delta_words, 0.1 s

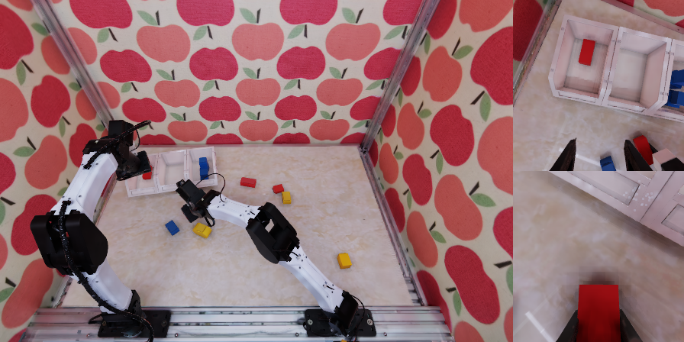R -257 852 519, -41 80 44, 74 1 67, 31. L -413 670 566, -13 88 46, 93 -5 36, 46. Camera 873, -1 77 64, 100 1 0

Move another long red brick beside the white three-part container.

R left 9 up 2 away 8 tipaway 2 cw 1 tipleft 2 close 17 L right 0 tipaway 0 open 1
